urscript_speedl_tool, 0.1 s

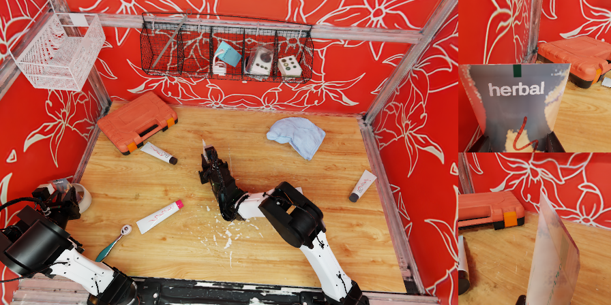R -60 804 531, -39 12 91, 92 -2 40, 21. L -496 789 378, -14 13 98, 99 -5 14, 39. Camera 883, 2 83 56, 100 -3 0

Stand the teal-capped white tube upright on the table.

speedl(in_tool([0.007, 0.006, 0.000, 0.00, 0.00, 0.00]), a=5) # right
rq_move(91) # right
speedl(in_tool([-0.018, -0.001, -0.001, 0.00, 0.00, 0.00]), a=5) # left
rq_move(223) # left
